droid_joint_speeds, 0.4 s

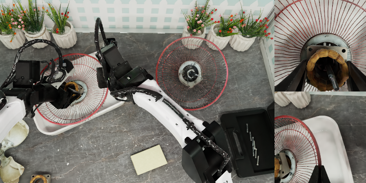R joints 39 139 126 -36 4 26, 497 79 123, 56 35 -76, 27 -94 -23, 5. L joints -4 108 72 -21 28 29, 451 206 86, 44 -48 -76, -65 -75 9, 58. Camera 72 1 867, 43 -3 -90, -2 -100 2

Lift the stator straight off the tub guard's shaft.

[0.00, 0.00, 0.01, 0.01, 0.00, 0.00, 0.96, 0.00, 0.01, 0.01, -0.02, 0.00, 0.00, 0.51]
